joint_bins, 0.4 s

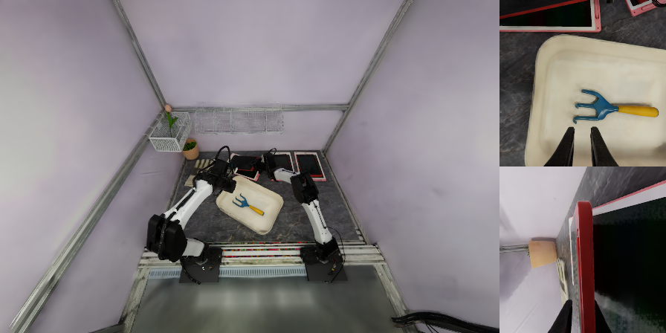R joints 26 144 105 13 -24 74, 569 45 64, 57 71 -41, -20 -37 -91, 18. L joints -21 80 67 -47 8 1, 316 155 173, 38 -31 -87, -44 -89 13, 14. Camera -110 62 879, 63 -1 -78, -1 -100 0

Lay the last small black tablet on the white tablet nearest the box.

128 135 118 124 124 135 123 128 128 128 128 128 128 140
